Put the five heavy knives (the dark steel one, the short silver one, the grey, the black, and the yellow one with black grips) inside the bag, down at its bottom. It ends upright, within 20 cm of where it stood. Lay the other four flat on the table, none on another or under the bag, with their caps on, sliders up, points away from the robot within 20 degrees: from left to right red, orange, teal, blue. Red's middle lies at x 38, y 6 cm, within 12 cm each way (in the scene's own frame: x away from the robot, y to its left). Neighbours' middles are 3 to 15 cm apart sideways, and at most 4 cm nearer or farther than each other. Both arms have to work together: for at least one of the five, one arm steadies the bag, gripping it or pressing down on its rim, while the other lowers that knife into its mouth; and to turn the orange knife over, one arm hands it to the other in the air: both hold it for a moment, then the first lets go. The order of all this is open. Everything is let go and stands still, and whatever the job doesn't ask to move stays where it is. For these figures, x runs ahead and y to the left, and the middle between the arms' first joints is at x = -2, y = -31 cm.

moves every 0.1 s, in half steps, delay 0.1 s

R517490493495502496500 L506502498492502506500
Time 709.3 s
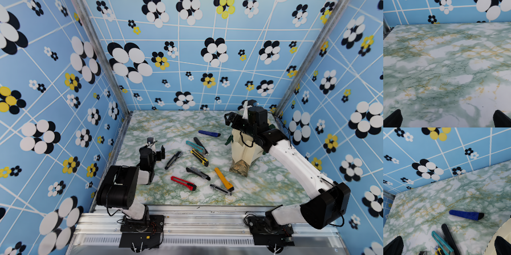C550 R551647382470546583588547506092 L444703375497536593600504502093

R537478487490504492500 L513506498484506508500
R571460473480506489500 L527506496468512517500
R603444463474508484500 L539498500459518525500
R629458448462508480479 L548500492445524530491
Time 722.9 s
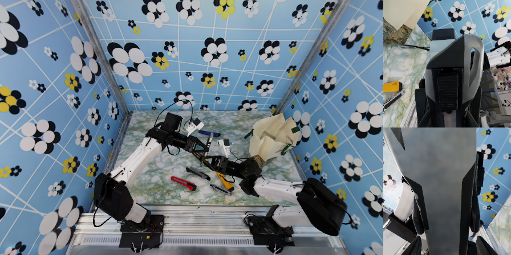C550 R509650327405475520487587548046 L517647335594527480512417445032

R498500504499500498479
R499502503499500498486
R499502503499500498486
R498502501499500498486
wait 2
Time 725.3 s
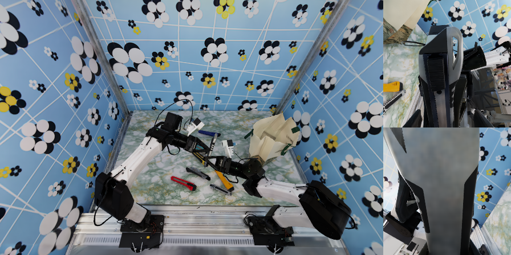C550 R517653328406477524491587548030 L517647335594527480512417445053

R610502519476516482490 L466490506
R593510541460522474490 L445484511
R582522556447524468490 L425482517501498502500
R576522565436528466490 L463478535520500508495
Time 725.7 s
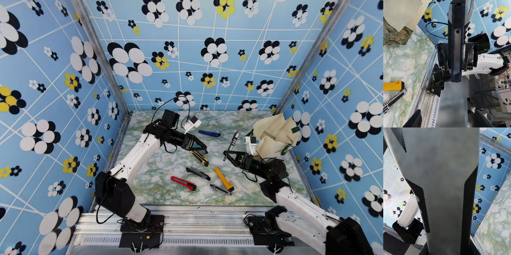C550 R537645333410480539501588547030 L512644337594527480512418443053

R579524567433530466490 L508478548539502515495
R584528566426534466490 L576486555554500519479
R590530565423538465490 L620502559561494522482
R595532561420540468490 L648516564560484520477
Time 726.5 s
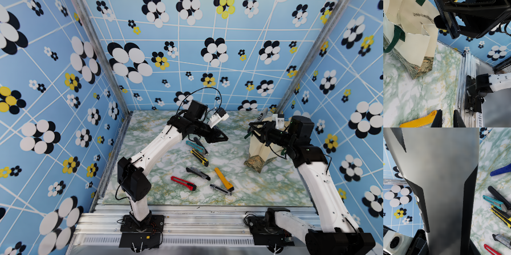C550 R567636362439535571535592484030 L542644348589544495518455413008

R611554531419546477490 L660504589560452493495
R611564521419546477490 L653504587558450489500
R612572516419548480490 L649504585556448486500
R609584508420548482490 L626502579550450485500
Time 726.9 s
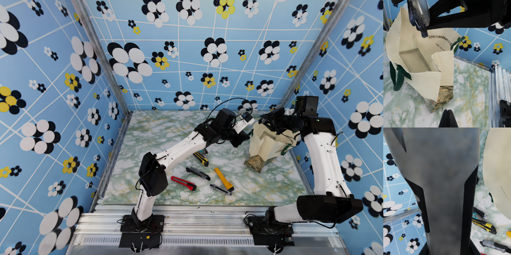C550 R585638374462564567537577447030 L570650354588544518529480407000

R607590500422550485490 L606498571545452484500
R593588490430546490490 L573488564536458485500
R580580482437544492490 L551480557530464484500
R560564474448536494490 L523474547523472487500
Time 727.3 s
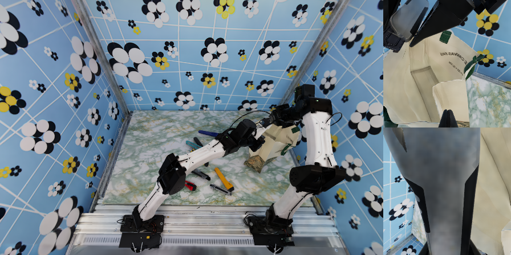C550 R601648381482584551528554420030 L589655358585536537541495409000

R546552471457530498490 L504472538517478489500
R527536465468520500490 L498474528510484490500
R514526464475514502490 L497476524509488492500
R506518467481510504490 L497478521507488493500
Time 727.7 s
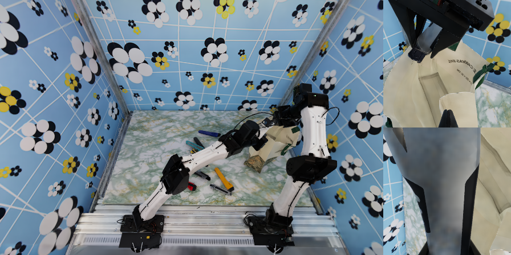C550 R608654382491591540519541411030 L591655361584533544547499411000

R504514473485508503490 L499480520506490491500
R503516476485506503490 L500484517504492492500
R503518476485506503490 L501494512502494496500
R501516480488504503490 L500502507
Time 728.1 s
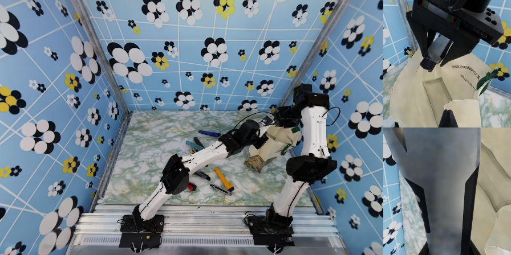C550 R608654380491592538518539409030 L590652363583529548549501413000

R501512487491504504490 L499506506
R500508493494502502490 L498506501
R499506496 L500504500
L500504500
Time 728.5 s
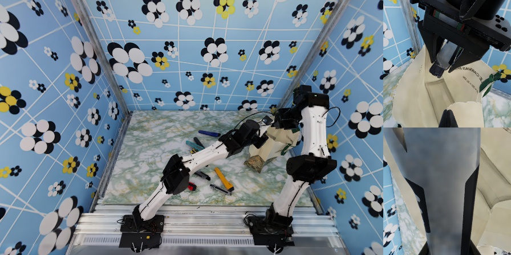C550 R608656378491594533515534407030 L591652364583528549551501414000

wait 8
L499504498
L499504498
hold
hold
L498524504500498500500
L494544509500496500500
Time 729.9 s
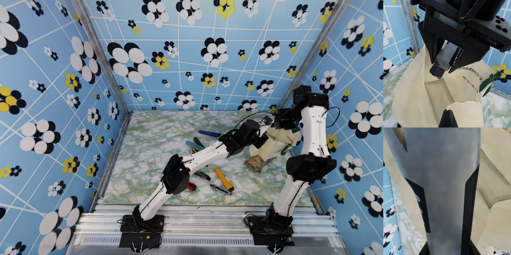C550 R608656378491594533515534407030 L591652364582528549551501414000

L494558509
L495548506
L496520505504496492500
L491532501
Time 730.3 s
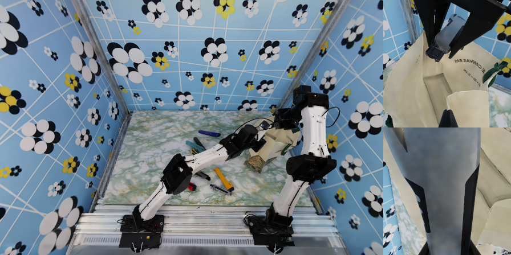C550 R608656378491594533515534407030 L591660364583528549551500414000

L490532500
L487534499497498507500
L487534499495498511500
L488534496495498511500
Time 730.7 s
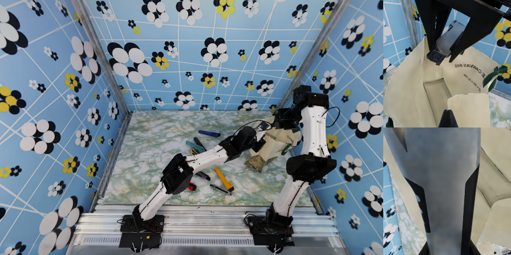C550 R609656378491594533515534407030 L592660365583523550551500414000

L488536496495498513500
L486536497495498513500
L488534496495498513500
L489534498495498511500
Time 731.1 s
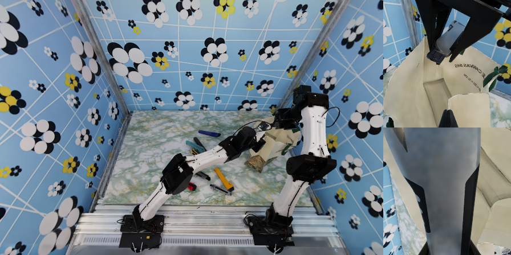C550 R609656378491594533515534407030 L591660365583523550552500414000

L493532500495498511500
L496532501495498511500
L498530501496500508500
L498526501496500508500
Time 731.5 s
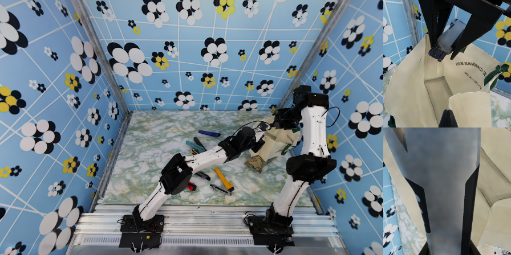C550 R609656378491594533515534407030 L590660364583524551552500415000

R499522503494498502490 L500526500496500508500
R500544507488494503490 L500526500496500508500
R501586512478488503490 L498526501496500508500
R501620516470484506490 L498526501496500508500
R500654517463478503490 L500526500496500508500
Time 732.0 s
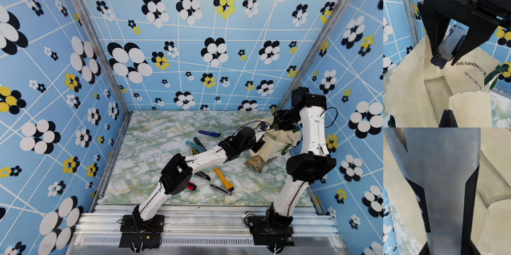C550 R608661378490595528518530406030 L590660364583524551552500415000

R497670514461474503490 L498526501496500508500
R494670499464464498490 L498526501496500508500
R492662484471456493490 L500526500496500508500
R493640478479448490490 L498526501496500508500
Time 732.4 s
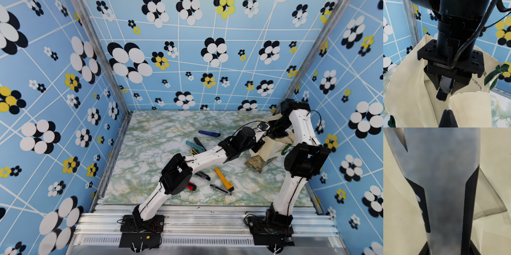C550 R609685377487599508530512405030 L590660364583524551552500415000

R496620481484444491490 L500526500496500508500
R507590488492448491490 L498526501496500508500
R512578489492452491490 L498526501496500508500
R512566489491460494490 L498526501496500508500
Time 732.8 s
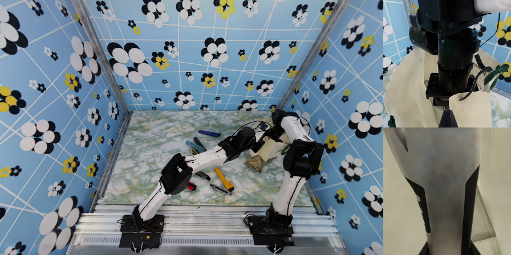C550 R608701373491600499553504416030 L590660364583524551552500415000

R509558489489466495490 L500526500496500508500
R505548489489476498490 L498526501496500508500
R501540487487486499490 L498526501496500508500
R498534487488494501514 L498526501496500508500
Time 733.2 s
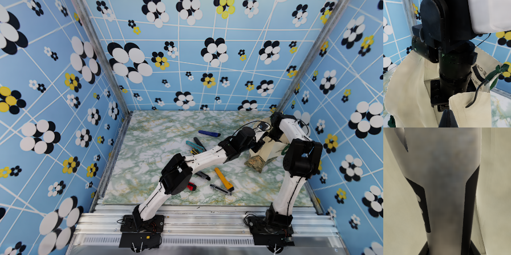C550 R610706373494600499566503425030 L590660364583524551552500415000

R495530486487498502510 L498526501496500508500
R494530485487498502507 L500526500496500508500
R494528485487500502500 L500524500497500507500
R494526485488500503500 L500522500497500507500
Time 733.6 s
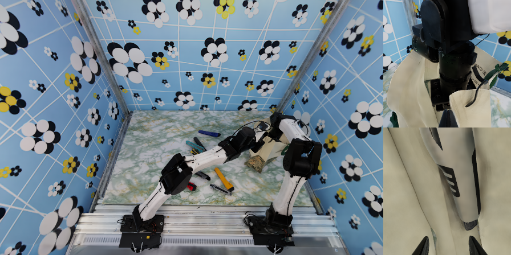C550 R611707374495600499568502426040 L590661364583525551552500415000

R494520485489500502500 L500522500497500507500
R494512487492500503500 L500522500497500507500
R494502492 L500522500497500507500
R497500495 L500522500497500507500
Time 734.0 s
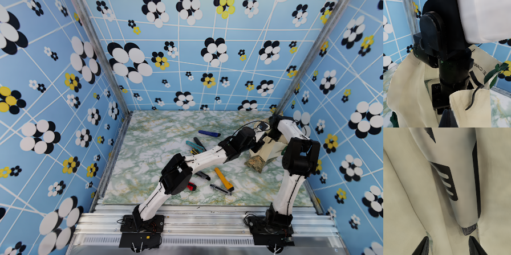C550 R610710372495600494568499426040 L590661364583525551552500415000

L500522500497500507500
L500522500497500507500
L500522500497500507500
L500522500497500507500
L500522500497500507500
L500522500497500507500
R495486506501510502500 L492502496497500507500
R490472510502520503500 L486482490497500507500
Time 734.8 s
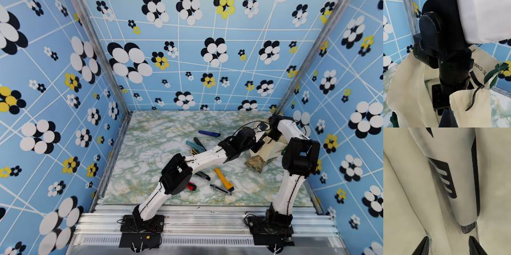C550 R610710372494600493568499426040 L590661364582525551552500415000

R487438521506540505500 L468444481496500505500
R485408535513556508500 L453406474496500501500
R493370543520566511500 L427374467488494493500
R502346542522570514500 L405340463482486484500
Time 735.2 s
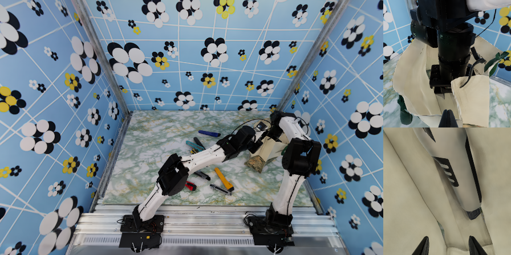C550 R609702375491600498554503416040 L585662362579536550553500415000

R505328525526562514500 L383334466470472470500
R506326508530554511500 L369342468461462461500
R485336486532532507500 L368392476452454462514
R464328476537514501500 L377436482448448463509
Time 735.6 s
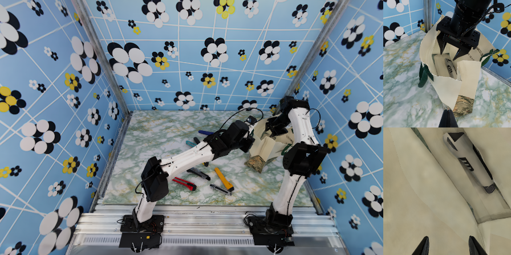C550 R609678382488598516530518406040 L567649355572546552564484424001

R433322473546488493500 L387476487446444467513
R408322475554468487500 L392496487444442468505
R387352473551452482500 L396500486449438467513
R383380478547442477500 L397500488451436468510
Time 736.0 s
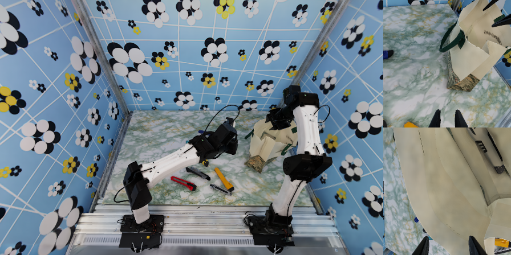C550 R597656378488594532536535413040 L547656350558561554581464453017

R388418484544436472500 L402504487454434468514
R391442492543432471500 L404512488455432470509
R396474496542430469504 L409524487458430473513
R397492502542430469500 L412530485458430478509
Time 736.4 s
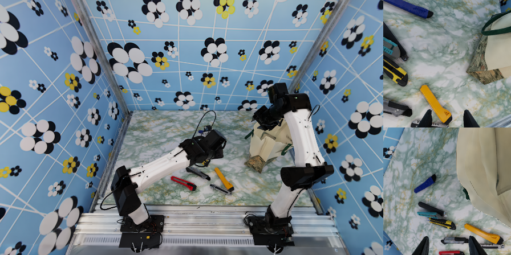C550 R576648373483590539567540437040 L528667345541576550589456494034

R398518507542428469506 L416536483460430481513
R397530512543428471500 L418540483462430483509
R398546514544426475500 L420546479463428484508
R396552518545426477500 L425548479462430487500
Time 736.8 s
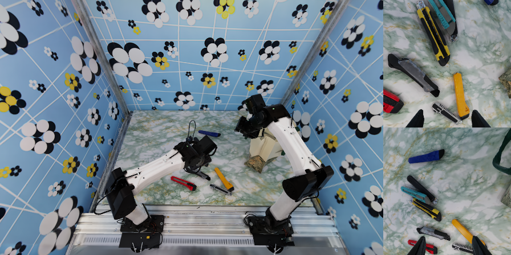C550 R558660367480591536591531472046 L511682339521589540586464536049

R397558519545426481505 L432552474462430487500
R396560522545428484505 L435554472463432489500
R396562522544428487500 L442556472464434490500
R396566522544430490500 L448554473464434490500
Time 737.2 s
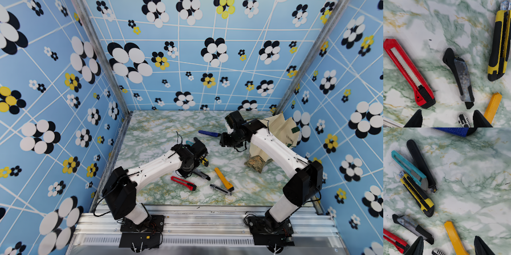C550 R542680362478592532597519512051 L495696333504598522569482570052

R396574522540432492500 L462546480472442490500
R398586521538434491500 L473544485474448491500
R409576523534442494500 L490532492482460491500
R418560525532448497500 L497524499486468490500
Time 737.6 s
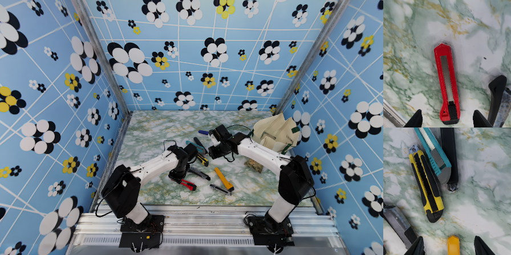C550 R529698358474592530588509547051 L483706327496600503547499588052

R431530530530460501500 L510508508495480489500
R441514531528468505500 L519498514501488487500
R459496528523480506500 L524492518504494488500
R472486526520490508500 L524492518507494488500
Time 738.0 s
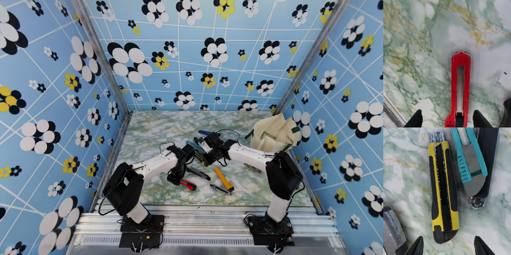C550 R521708358471591530576503565051 L481709325495600496538505592052

R478480525516496509500 L523492520507496488500
R482480524513498508500 L523492520507496488500
R483480521512498507500 L523492520508496490500
R485480520512498507500 L521492520506498491500
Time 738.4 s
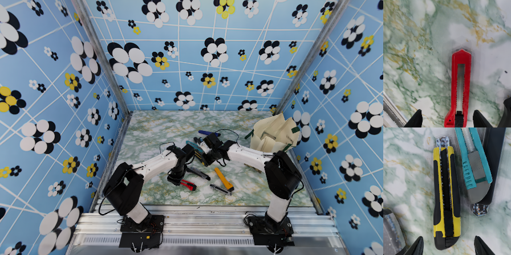C550 R520709359470590532574501567051 L482709325497600496537505593052

R486482519510500508500 L515492519507498493500
R488486515509500506500 L512494514504500495500
R492488510505500504500 L505496507
R498492504 L502496503
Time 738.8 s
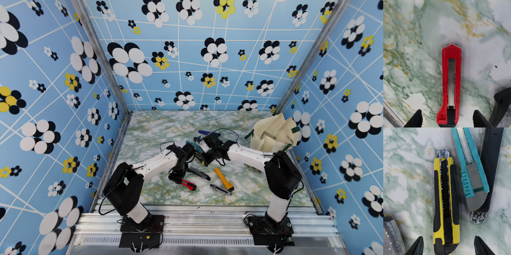C550 R518707361467588535574500568051 L484708327500600498536502593052

R498494501
R500494500
R500494500
R500496500 L496502498
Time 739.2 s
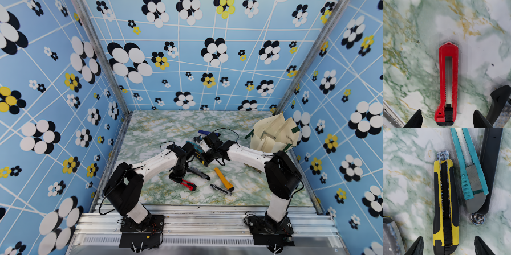C550 R518707361467588535574500568051 L484707327501600499536501593052

R500496500
R500496500
R500496500
R500496500
R500496500
R500496500
R500496500
R500496500
R500496500
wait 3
R495516503 L501518497
R490534507 L502536499
R486556512 L502558499
R483582514 L507570503
R485594510 L510564508505500497500
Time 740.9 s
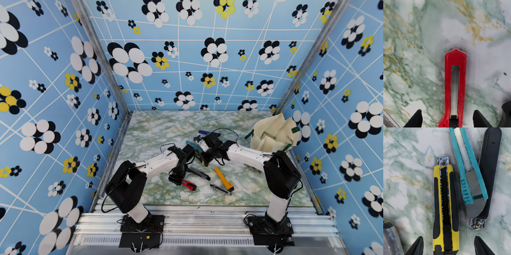C550 R517708363466586537574500568051 L483713326498600496536505593052

R489592505 L515554512508500494500
R494570502 L517536515510500493500
R496554501 L515524514508500494500
R499544498 L513512513507500495500
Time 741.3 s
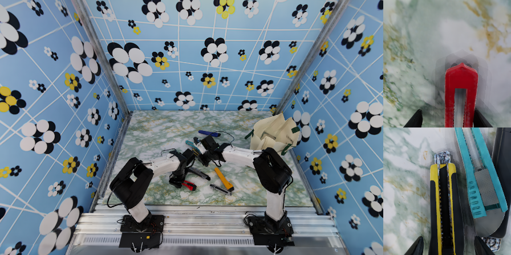C550 R515717365466587536573500568051 L483721326498600496536505593052

R504544495 L512510511507500495500
R506544491495502496500 L511510509507500495500
R508542490494502495500 L511510509507500495500
R509542489494502495500 L511510509506500498500
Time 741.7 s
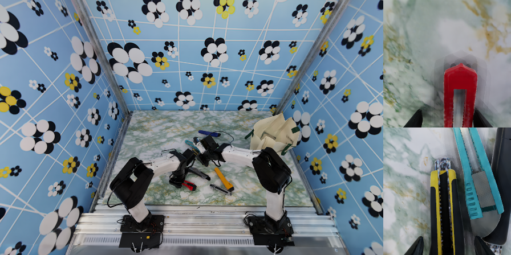C550 R514717366465586538573500568051 L483721326498600496536504593052

R509538489494502495500 L510510508505500497500
R506524491 L510510508505500497463
R501506497 L511510509507500495463
R501506497 L508510504504500499480
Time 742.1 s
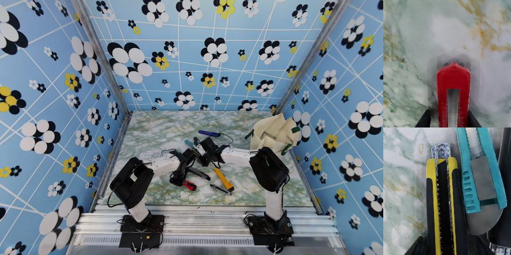C550 R515721365467587536574500568051 L484721327500600497536503593030

R502506496 L504508502503500501490
R502506496 L502508503503500501490
R502506496 L502508503503500501490
R503506498499500498475 L501508502
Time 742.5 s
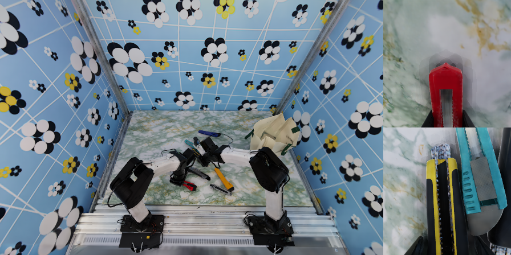C550 R514721365467587536574500567051 L484722327500600498537502593026

R502506496499500498475 L501508502
R505506497499500498487 L501508502
R505506497497500499489 L501508502
R505506497497500499489 L501508502
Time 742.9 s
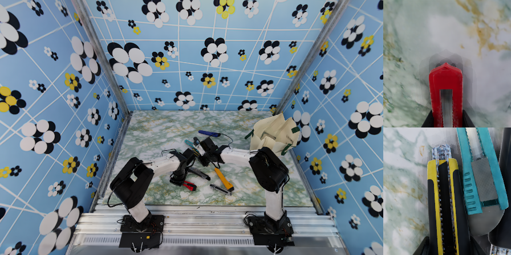C550 R514721365466587537574500567038 L484722327500600498536502593026

R505506497497500499489 L501508502
R505506497 L501486502
R505506497 L501464502
R505482497 L497420507502502499490
R505460497 L492376513502506499490
R509414499497504499490 L463354538502522496490
R512370504498508501490 L427356552498538497490
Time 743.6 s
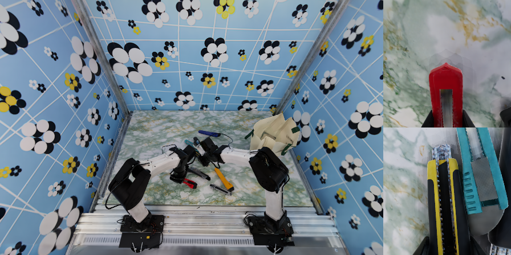C550 R514721364467587536574500567038 L484712330501600499538501592026

R528326520501524509490 L387394562489556502490
R537288540510538518490 L375426566485570503490
R556276554514554527490 L374460567485582503490
R578286558515566529490 L376482570484588501490
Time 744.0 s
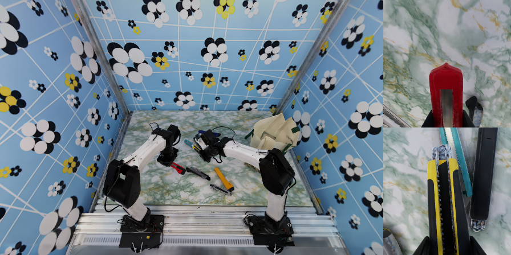C550 R517704366471589536580502560038 L468696345501600499554500584026

R598304555510574529490 L379494575489592498490
R605316552509578530490 L379500582495592496490
R613322549510580532490 L379510585499592496490
R622322545511582534490 L379518585502590496490
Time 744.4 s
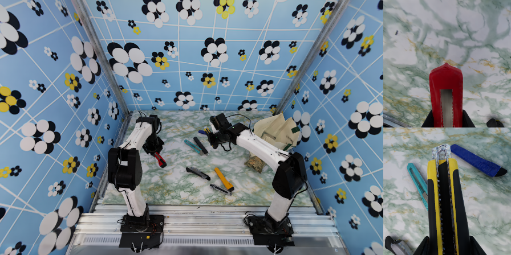C550 R530681376476585548595511528038 L447698359501600493580504560026

R632328538511584534490 L383528584505586497490
R639332534511584534490 L387534582508584497490
R647348524509586530490 L401534572512574499490
R654366516505586528490 L414532569514566500490
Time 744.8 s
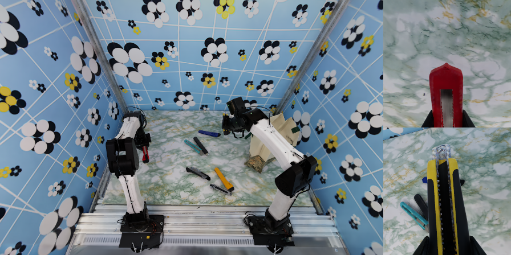C550 R549661384487581557596524487038 L427706371502600492596501528026

R660402507498586526490 L436520556516552502490
R667436500491584523490 L450512551516542502490
R673470481485582520490 L472500536513528501490
R676484470484580518490 L483490528511518502490
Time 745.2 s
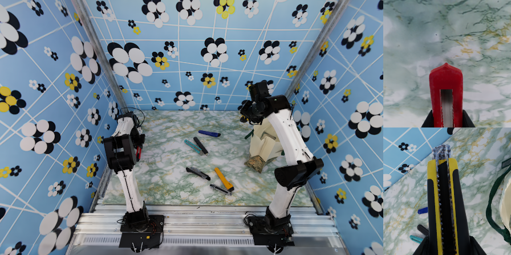C550 R574647389502581558578535448038 L418712377502600494600499505026

R668500458482574517490 L490486521508510502490
R658510455484570516490 L494484519508506502490
R629518458487556513490 L494484519508502502490
R606522464491546511490 L494486516508502502490
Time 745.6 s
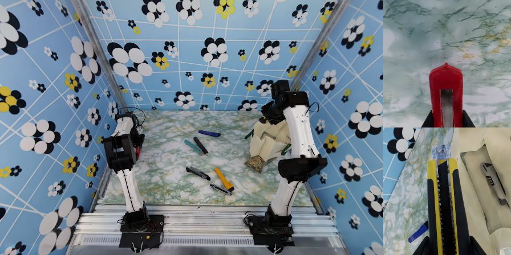C550 R601651385516589543548531418038 L417712378501600496600499499026

R573518472494534509490 L495488513506500501490
R553508478497524507490 L497492509
R528490488503514505490 L496494505
R514484493505508504490
